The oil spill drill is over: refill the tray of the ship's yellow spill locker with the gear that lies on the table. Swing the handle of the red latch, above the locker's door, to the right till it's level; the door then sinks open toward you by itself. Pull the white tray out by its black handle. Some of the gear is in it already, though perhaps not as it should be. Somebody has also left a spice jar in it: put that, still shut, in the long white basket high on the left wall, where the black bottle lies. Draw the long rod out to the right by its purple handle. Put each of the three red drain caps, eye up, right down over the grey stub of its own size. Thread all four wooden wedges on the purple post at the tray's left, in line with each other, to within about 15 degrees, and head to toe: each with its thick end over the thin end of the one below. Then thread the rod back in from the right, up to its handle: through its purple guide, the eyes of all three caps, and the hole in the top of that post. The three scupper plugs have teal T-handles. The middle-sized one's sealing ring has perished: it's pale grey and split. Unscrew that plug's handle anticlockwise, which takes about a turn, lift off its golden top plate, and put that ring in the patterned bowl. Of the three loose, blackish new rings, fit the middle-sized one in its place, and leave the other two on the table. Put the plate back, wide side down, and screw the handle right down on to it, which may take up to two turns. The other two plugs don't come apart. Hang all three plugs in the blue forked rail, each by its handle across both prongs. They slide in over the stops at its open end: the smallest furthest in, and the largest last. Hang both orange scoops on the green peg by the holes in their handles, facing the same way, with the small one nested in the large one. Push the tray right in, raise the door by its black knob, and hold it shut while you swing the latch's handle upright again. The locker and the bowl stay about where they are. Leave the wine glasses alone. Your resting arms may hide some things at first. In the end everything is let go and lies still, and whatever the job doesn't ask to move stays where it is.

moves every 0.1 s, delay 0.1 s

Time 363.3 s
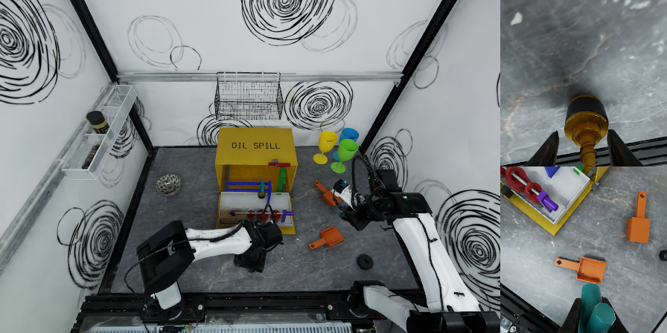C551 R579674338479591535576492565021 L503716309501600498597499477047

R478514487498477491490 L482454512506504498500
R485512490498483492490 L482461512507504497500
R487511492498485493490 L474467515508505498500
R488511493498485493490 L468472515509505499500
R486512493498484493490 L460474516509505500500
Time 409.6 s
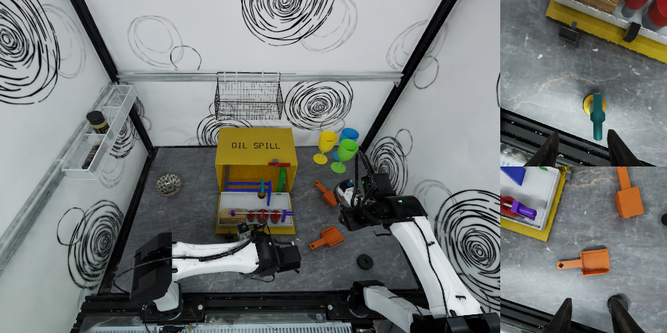C551 R582677336489593535595499532039 L501695308483592535593503537047

R511483509507494503500 L509501501511496502500
R510485509507495503500 L507502501509498503500
R507488508505496503500 L503501502508498504500
R505490508505496503500 L502500502507499504500
R504490508505497503500 L501500502507500504500
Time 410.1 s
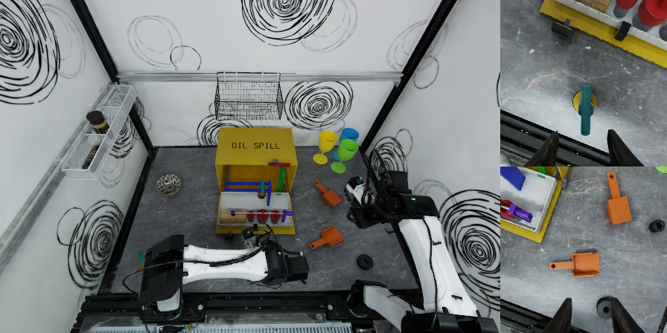C551 R589673338486591539593499536039 L506697306484590541591498541047

R503490507505497503500 L499500502506500504500
R503489507505498502500 L498500503505500504500
R503490507504500502500 L498500503505500505500
R503490507504500502500 L497499503505501505500
R501492506504500502500 L497499503504501505500
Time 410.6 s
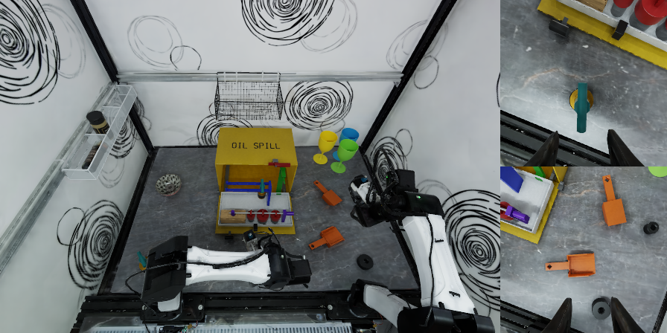C551 R592672339486590540593499536039 L507697305484589542591497541047

R499492505504499502500 L495499504504501505500
R497492505504499502500 L495499504504501505500
R497493505504499502500 L495499504504501505500
R497493505504499502500 L495499504504501505500
R497493505503499502500 L495499503504500505500
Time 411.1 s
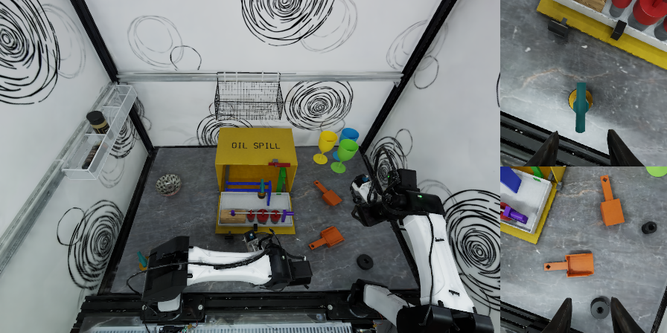C551 R593672340486590540593499536039 L508697306484589543591497541047

R498493505503500502500 L495499502502500504500
R499494504503500502500 L496498501501500503500
R499497502 L497498500
R499499502 L498499500
hold
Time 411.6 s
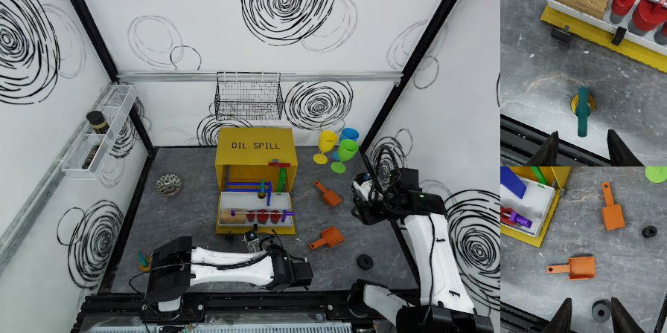C551 R592671340483589542593500536039 L507697306481587546591499540047

hold
hold
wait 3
L501505502500501499500
L502509504
L502515507500502498500
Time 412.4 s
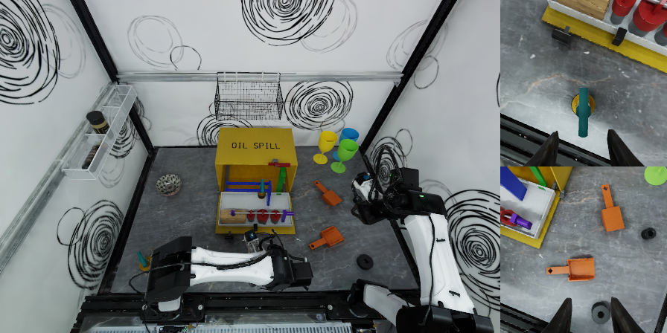C551 R592670341483589543593500536039 L507697306481587546591499540047

L502520509501503498500
L501520510501503498500
L502516510501503498500
L502513509501502498500
L500511508
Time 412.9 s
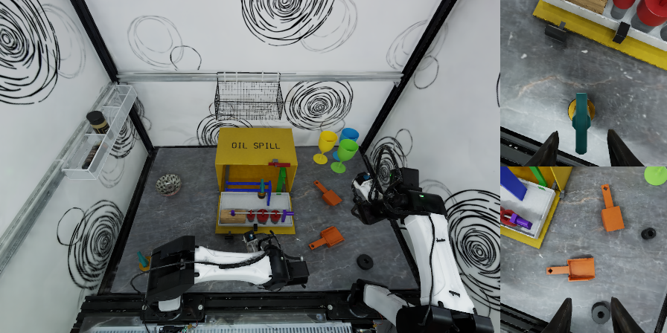C551 R592670341483589543593500536039 L506702308482587546592498539047

L498511508
L498509506
L497508506500501501500
L496508505
L495507504
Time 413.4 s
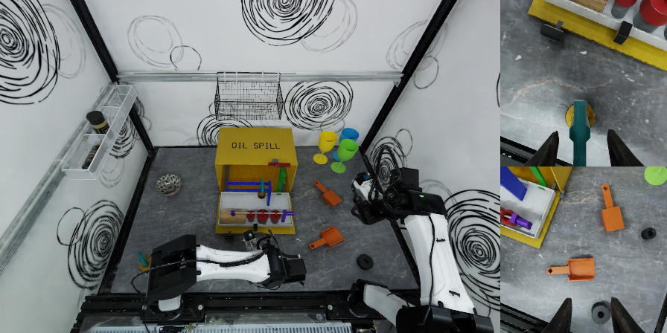C551 R592670341483589543593500536039 L506705310483587546592497539047

L495507503
L497504503
L499503503
L498503503
L498503502
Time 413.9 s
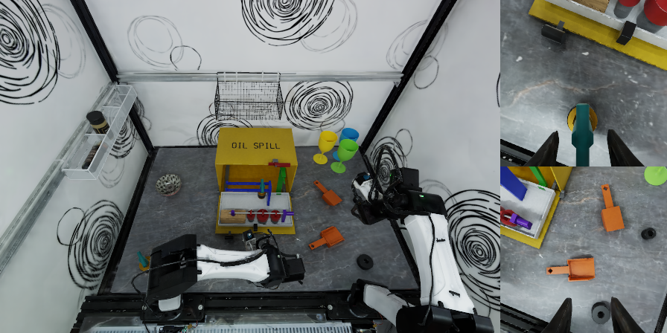C551 R592670341483589543593500536039 L505706310482587546592498539047

L499502502
hold
hold
hold
hold
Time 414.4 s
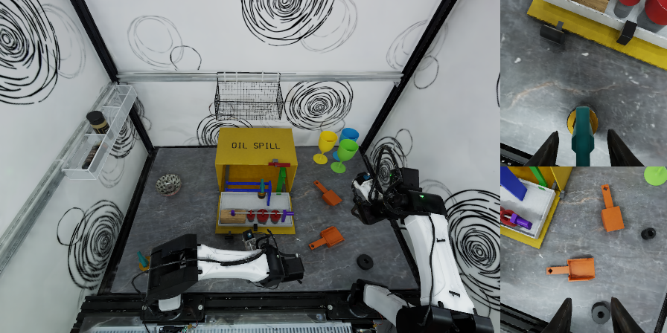C551 R592670341483589543593500536039 L505707311482587546592499538047

L499500500500500501462
L499500500500500501462
L499500500500500501481
L499500500500500500491
L499500500500500500491
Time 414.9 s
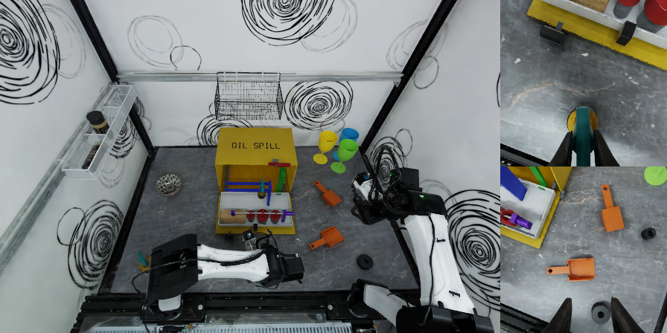C551 R592670341483589543593500536039 L505707311482587547593499538020

L500500500500500500491
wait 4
L497494499500500502490
L495487499499500503490
L485471501499503504490
L477455503499506504490
L466442506499508503490
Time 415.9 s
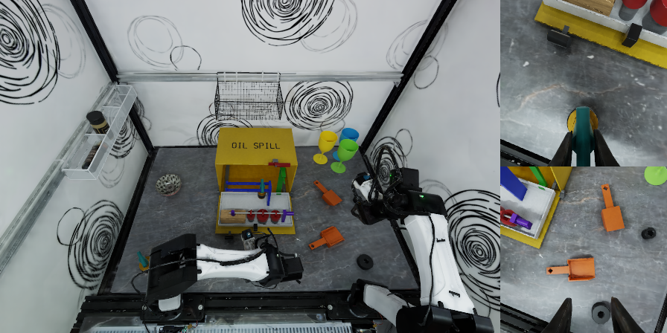C551 R592670341483589543593500536039 L502705311479586546593503537020

L457436508499509502490
L451437508499510503490
L449441506499511504490
L449443504499512504490
L451442503499512504490
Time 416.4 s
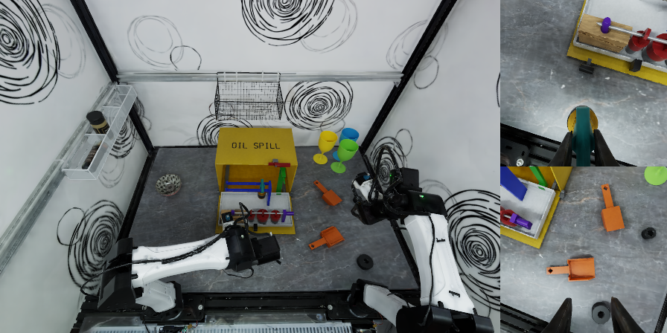C551 R592670341483589543593500536039 L487685314483587546595502530020

L455441505500513502490
L459441506500514501490
L464443509500516499490
L469443512501519497490
L472449519501521497490
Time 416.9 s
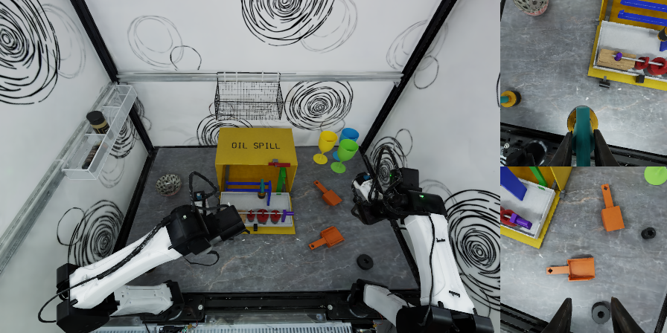C551 R592670341483589543593500536039 L469663318488587549598502520020

L475453526502523498490
L486469534503520498490
L500481541505517497490
L511489548508514495490
L517488542509512493490
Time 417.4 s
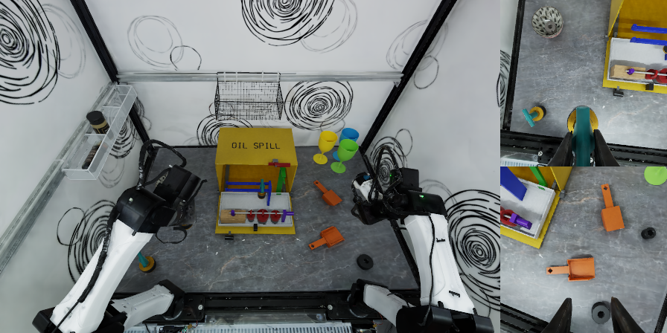C551 R592670341483589543593500536039 L452650329492588547599504510020

L519492544511509492490
L519498545511506493490
L519505551510504493490
L518502542509503493490
L520503543510503493490
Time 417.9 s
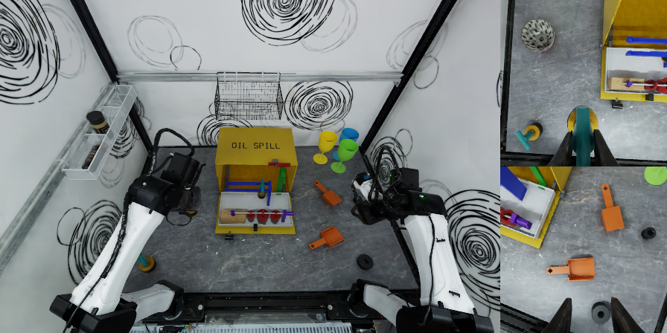C551 R592670341483589543593500536039 L454655341494588547600503505020

L522504544510504493490
L524510548510503493490
L521505541509503493490
L522505540510503493490
L523505541510503493490
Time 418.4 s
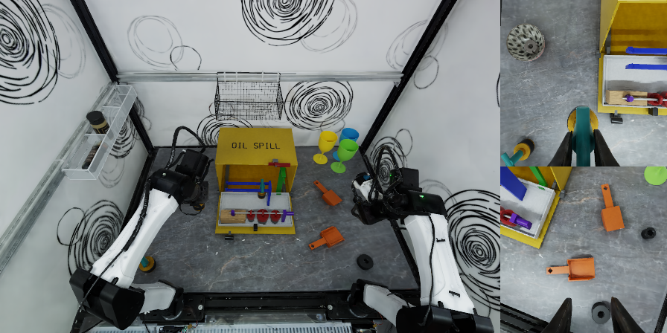C551 R592670341483589543593500536039 L457663352495588547600504504020

L524510543509503493490
L526516545508503493490
L528516546508503493490
L526509540509503493490
L527509540509503493490
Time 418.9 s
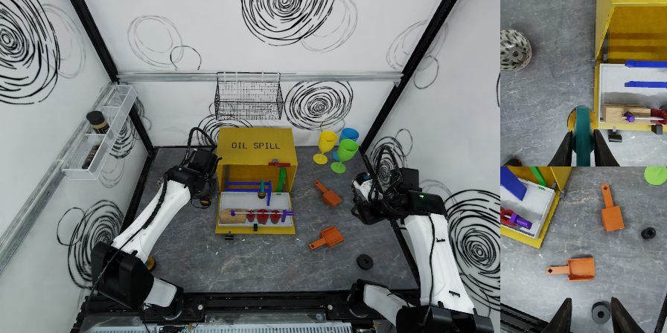C551 R592670341483589543593500536039 L461674362495589546600504503020

L526509538509502493490
L524505533508502493490
L524505530508502494490
L523502528508502494490
L523501527508502493490
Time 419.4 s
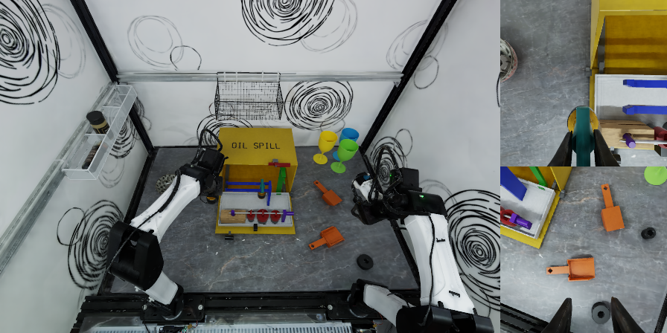C551 R592670341483589543593500536039 L465682370495589545600504502020

L521501526508502494490
L520498525508502494490
L519495523508502494490
L519495522508502494490
L518493521508502494490
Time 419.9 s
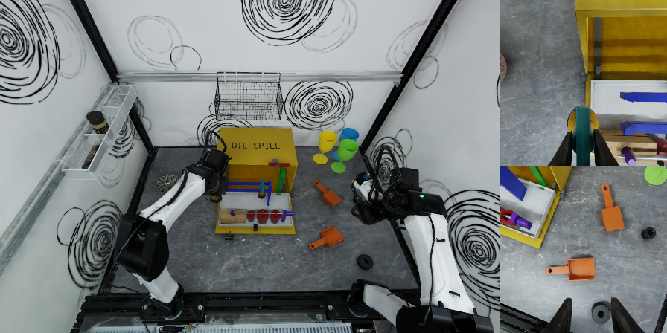C551 R592670341483589543593500536039 L467687374495589545600504502020

L518493520507502494490
L518494519507502494490
L517492518507501494490
L517489518508501494490
L516486517508501493490
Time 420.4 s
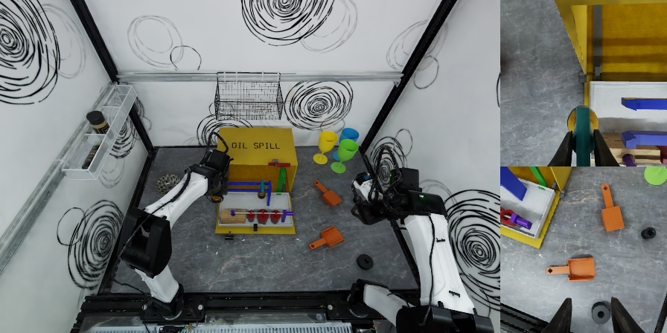C551 R592670341483589543593500536039 L468690375495590544600505501020

L516486517508501493490
L516486517508501493490
L516486517508501493490
L515486516508501494490
L512488513506501495490
L507492509504501497490
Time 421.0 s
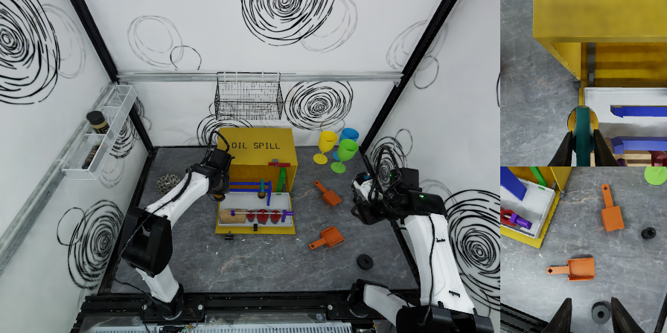C551 R592670341483589543593500536039 L471688377498588547600501501020

L503496504
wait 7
L500500498
L503500498
L506500497
L508500497
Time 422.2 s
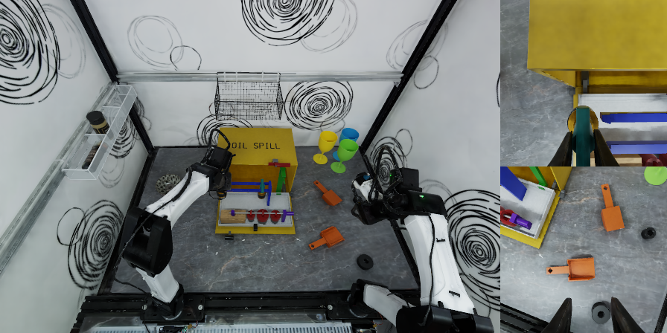C551 R592670341483589543593500536039 L472687379501587550600499500020

L508500498
L506500499
L505500499
L505500499
L504500499
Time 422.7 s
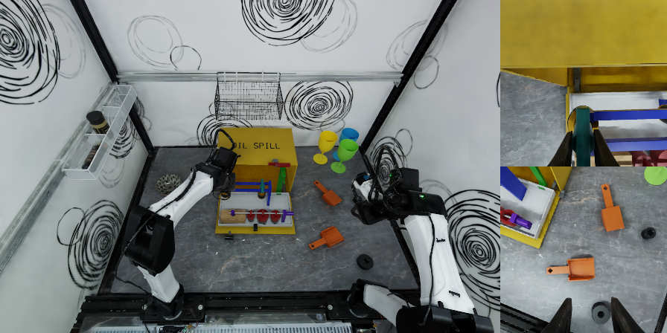C551 R592670341483589543593500536039 L477687379503587550600498498020

L504500499
L504500499
L503500499500498502490
L504500499
L504500499500498502490
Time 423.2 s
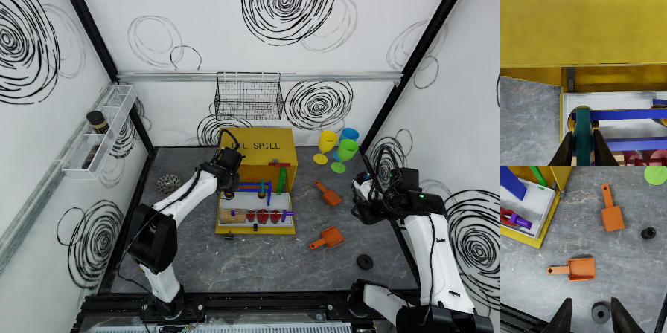C551 R592670341483589543593500536039 L480687379503587550600498498020

L503500499500498502490
L504500499500498502490
L503500499500498502490
L503500499500498502490
L504500499500498502490
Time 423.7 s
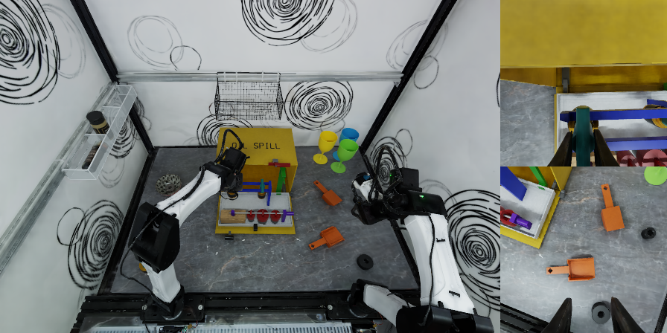C551 R592670341483589543593500536039 L484686379503587550600498498020

L504500499500498502490
L503500499500498503490
L503500499500498503490
L503501499500498502490
L502501499500498502490
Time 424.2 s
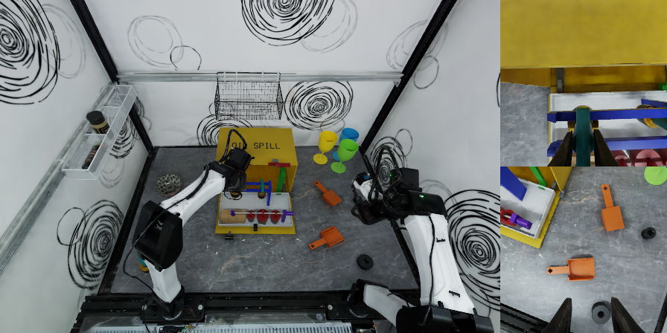C551 R592670341483589543593500536039 L487686379503587550600498498020

L503501500500498502490
L504501500500498502490
L504500500500498502490
L504500499500498502490
L503500499500497503490
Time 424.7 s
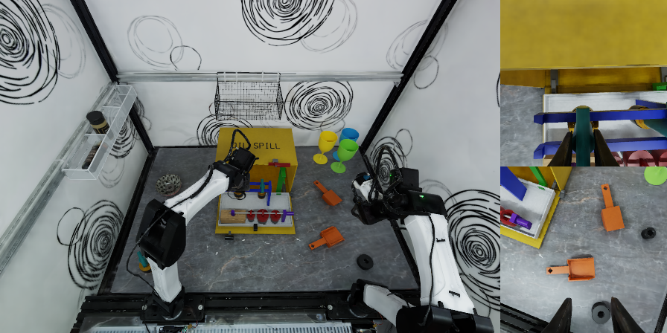C551 R592670341483589543593500536039 L490686379503587550600497498020

L502500499500497503490
L502501499500498503490
L502501499500498503490
L502501499500498502490
L503501499500498502490
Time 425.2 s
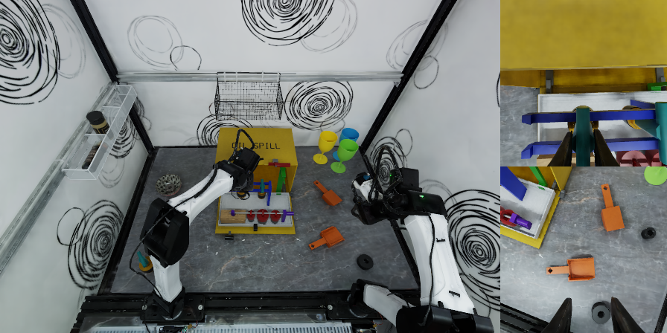C551 R592670341483589543593500536039 L493686379503587550600498498020

L503501499500498502490
L503501499500498503490
L503500499500498503490
L503500499500497503490
L502500499500497503490
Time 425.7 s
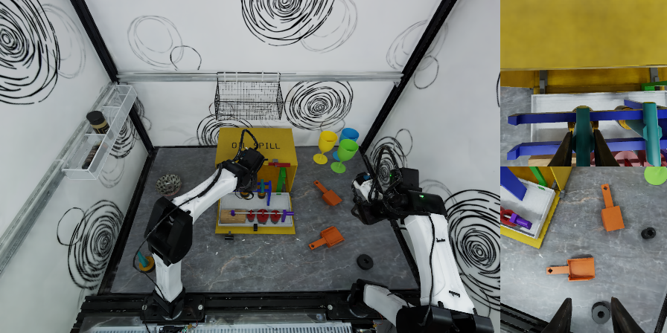C551 R592670341483589543593500536039 L497686379503587550600497498020

L502502500500498502490
L501504500501498502490
L501504501501498502490
L500506501501498502490
L498508501501498502490
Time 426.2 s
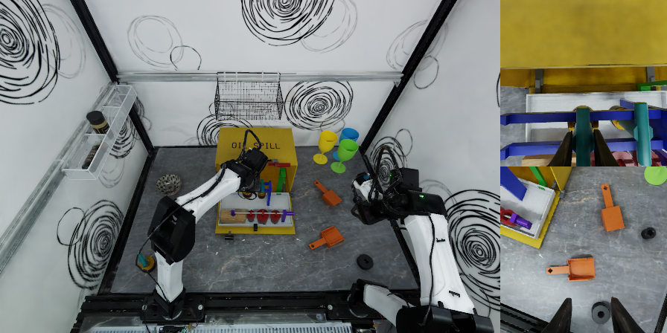C551 R592670341483589543593500536039 L499687379503587549600497498020

L497508502501498502490
L496509501501498502490
L495511500500498503490
L495511499500498503490
L494511498500498503490
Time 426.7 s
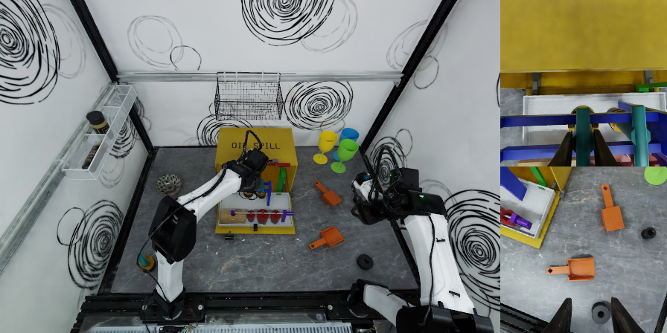C551 R592670341483589543593500536039 L500687379504586550600497498020

L494510498500498503490
L494510498500498503490
L494508499500498503490
L495507499500499503490
L497504499
